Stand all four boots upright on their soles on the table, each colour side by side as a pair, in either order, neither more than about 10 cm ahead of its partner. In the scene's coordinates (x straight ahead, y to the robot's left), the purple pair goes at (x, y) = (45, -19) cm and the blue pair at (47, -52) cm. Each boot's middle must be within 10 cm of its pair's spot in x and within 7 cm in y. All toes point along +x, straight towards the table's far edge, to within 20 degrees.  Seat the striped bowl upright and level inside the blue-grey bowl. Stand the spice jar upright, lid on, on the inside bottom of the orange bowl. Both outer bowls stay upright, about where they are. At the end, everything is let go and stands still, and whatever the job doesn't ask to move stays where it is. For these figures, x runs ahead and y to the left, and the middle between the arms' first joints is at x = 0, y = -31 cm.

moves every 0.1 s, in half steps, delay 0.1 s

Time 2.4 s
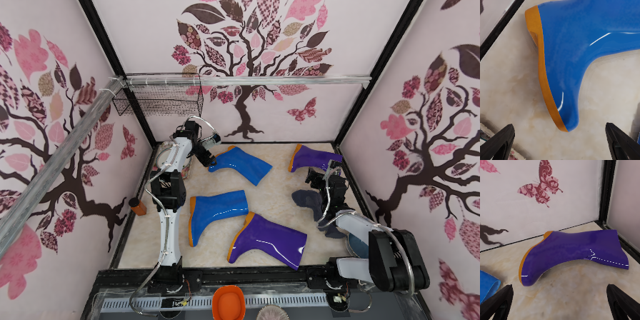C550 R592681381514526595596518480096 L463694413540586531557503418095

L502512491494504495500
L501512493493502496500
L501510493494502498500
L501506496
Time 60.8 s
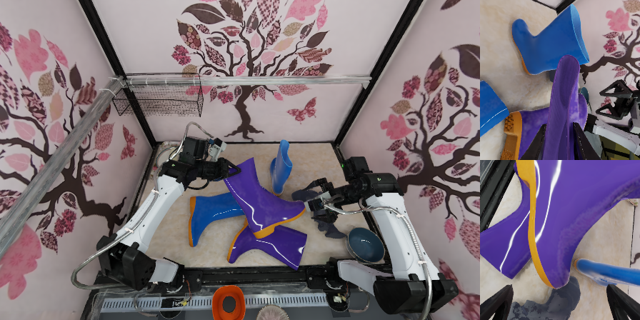C550 R562660328438577517471458586095 L497647356581549532558425469028

R482566450504488464500 L421488509529478509490
R489560461503492469500 L431494512525480508490
R486554467514496472500 L425494517528476511490
R483554474521500476500 L420494516529474512490
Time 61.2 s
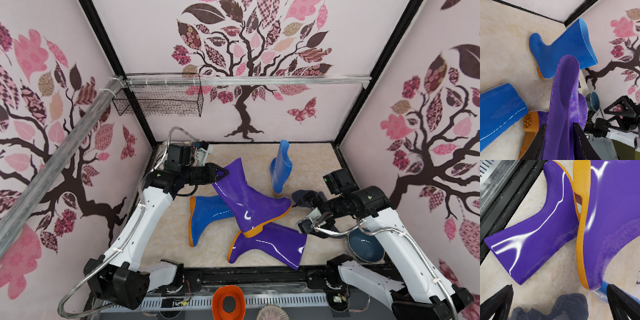C550 R556666319445583513455458579095 L487648355576548543563431465028

R487550478515500479500 L436492516523476510490
R483542480519504487500 L434482525528472511490
R478540486525508492500 L433476532529468512490
R482538484519504493500 L443480533523472510490
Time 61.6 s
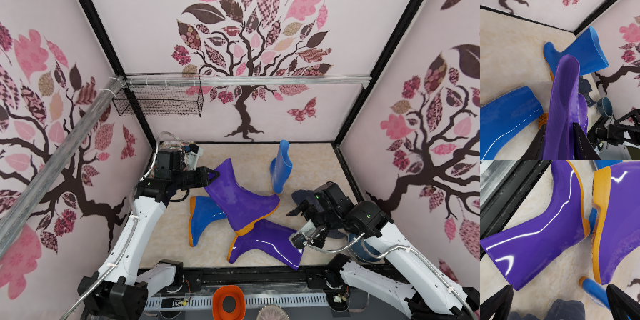C550 R550672312448584518448453571095 L478649354570549552570437466028

R479532482518508500500 L441466547526466509490
R473526485518512507500 L445454558529464509490
R476528482515506505500 L452452556528468508490
R478530476509508508500 L449438562530464505490
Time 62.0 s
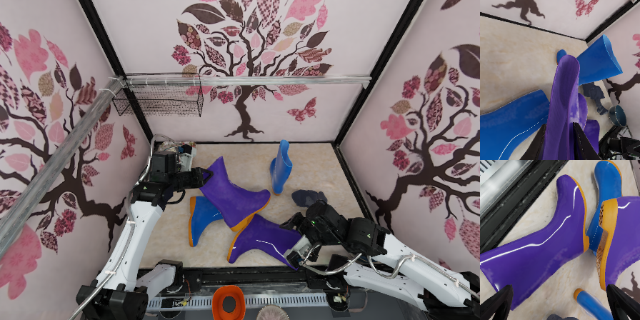C550 R544676304443580520446445563095 L472650356561551561577443470028

R474526475506512511500 L449426565531460503490
R473526467506508511500 L454420563531460503490
R477528462499508507500 L454418569533460505490
R480526462496512507500 L456422570533460505490
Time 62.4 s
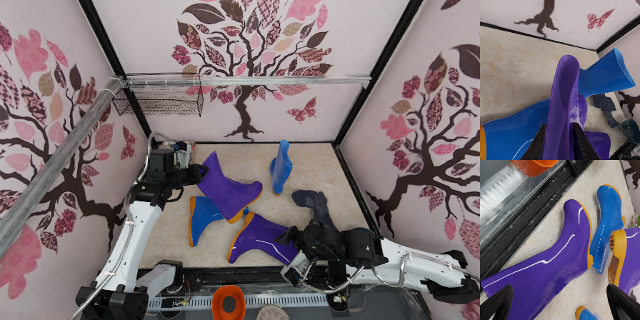C550 R539679295437576517446442561095 L467647360551551570583449477028

R481532455493510505500 L459426573532460506490
R488536447490508496500 L462432575533462510490
R492538448488510490500 L465432578534462513490
R495540451489510485500 L465430578535462514490
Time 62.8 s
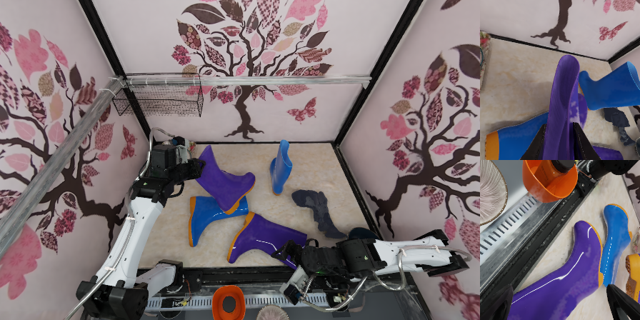C550 R535683283435575508444445563095 L464646366539551576588456484028

R502540449490512478500 L468432580537464519490
R506536447492512472500 L468434583539464523490
R507526458495512475500 L470432577540466521490
R507516456501514472500 L472434576539468523490
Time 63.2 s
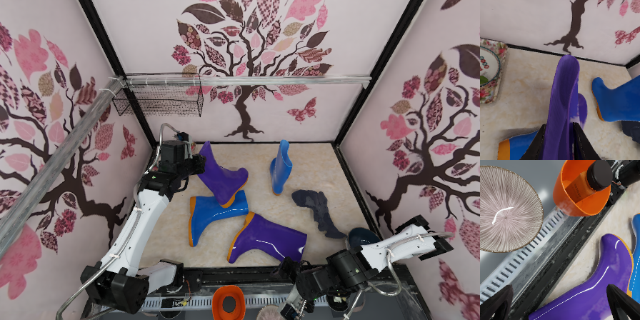C550 R535689270445584500437459565095 L464647373527553580594467491028

R511512451505514470500 L474432576540468524490
R512508455508512472500 L475428571540470521490
R512508455512514471500 L478430571541470522490
R514508456518516470500 L477430570540470524490
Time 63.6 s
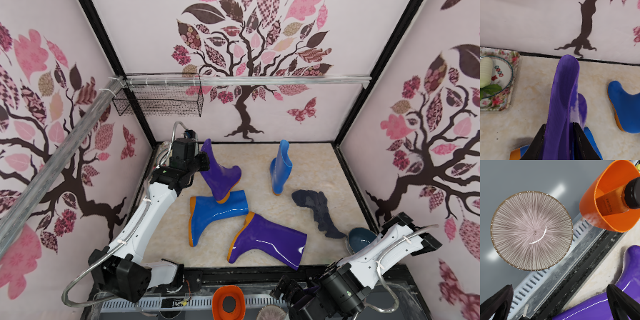C550 R535690258459591497432471567095 L465650378516554583598480494028

R512506455519514472500 L479430567540470524490
R515506455522516474500 L481432565540470524490
R520506464522518477500 L479432561541470522490
R520504467523518480500 L480432557540470521490
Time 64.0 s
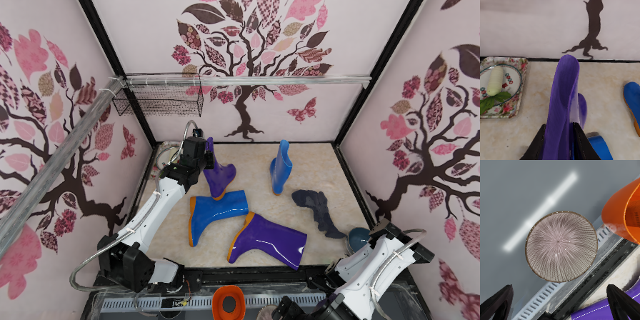C550 R536691244472596501430479568095 L466653383506553584600495496028

R517504483523516483500 L477428554539472516490
R517504493522514487500 L475434547536474510490
R516506500520512489500 L472436542536476504490
R517506504520510489500 L473438537536476502490
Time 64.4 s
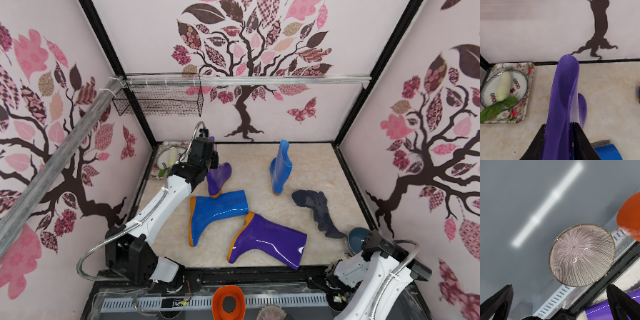C550 R537691235479598505433482572095 L467654386499551586600504499028

R515506507519508490500 L476444534534478500490
R512504510518506492500 L477454533531478501490
R512504510518504492500 L477462530530480502490
R511504509518502492500 L475466529527480502490
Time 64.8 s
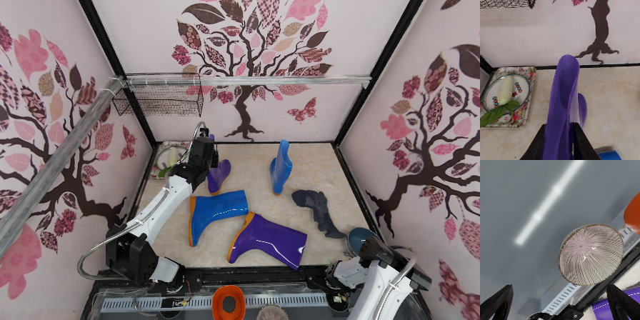C550 R538691232482598508436482575095 L467654387497548587600505500028

R512506508518502492500 L474464530527478502490
R511506512519502493500 L474458530528478501490
R510506519518500494500 L477454530530478499490
R506504524517500496500 L475452529530480499490
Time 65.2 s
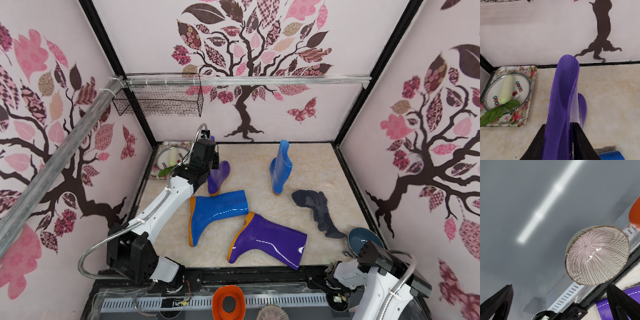C550 R539691229484598510437483575095 L467656387496549587600507500028

R506504526517498496500 L475450529528480498490
R506504526517498496500 L474450527527480499490
R505504525517498496500 L474450527527480499490
R502502523513498498500 L475450526525482498490
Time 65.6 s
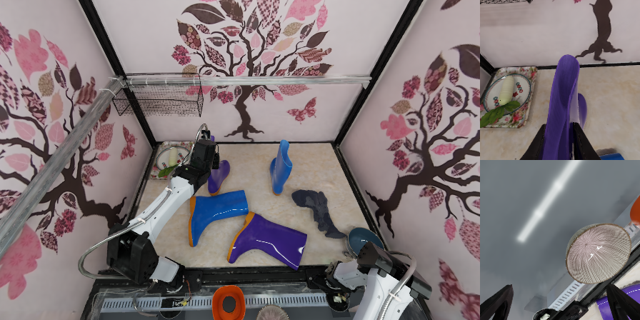C550 R540691230486598511437482576095 L467656388495547588600507501028

R500500518510498501500 L478454523524484497490
R497498513507498501500 L484460518521488497490
R498500509 L490468512515490497490
R496500505 L495478509510494498490
